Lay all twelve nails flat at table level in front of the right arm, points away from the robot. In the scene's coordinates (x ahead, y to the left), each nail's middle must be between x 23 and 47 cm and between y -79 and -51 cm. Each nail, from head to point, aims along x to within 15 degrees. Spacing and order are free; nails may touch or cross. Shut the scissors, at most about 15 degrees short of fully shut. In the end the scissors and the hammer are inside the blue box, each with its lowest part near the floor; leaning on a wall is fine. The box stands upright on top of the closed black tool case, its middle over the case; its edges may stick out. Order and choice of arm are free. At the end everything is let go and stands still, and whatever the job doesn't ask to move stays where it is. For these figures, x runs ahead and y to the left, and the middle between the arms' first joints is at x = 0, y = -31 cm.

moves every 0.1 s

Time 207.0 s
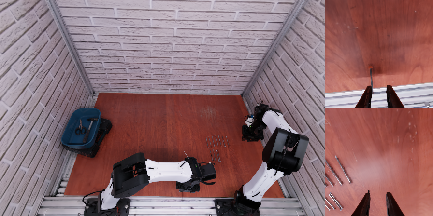C551 R630709353499600494596500472022 L535719293507600498600492495021

L484502500501498505500
L485502499501499505500
L485502499500499505500
L485501499500499505500
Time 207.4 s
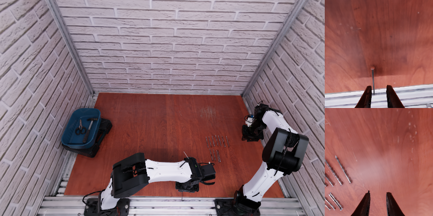C551 R630709353499600494596500472022 L534719294507600499600493495021

L487501499500499505500
L491500499500499503500
L494501499
L497501499
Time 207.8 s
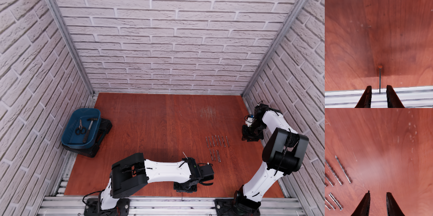C551 R630709353499600494596500472022 L531719293503600499600497496021

hold
hold
hold
L503511500500501500507
L505522500500501500507
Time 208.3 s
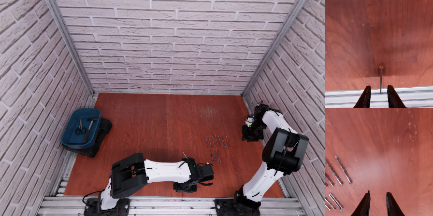C551 R630709353499600494596500472022 L531719293503600499600497496024

L505525500
L504526500
L503524500
L503522500
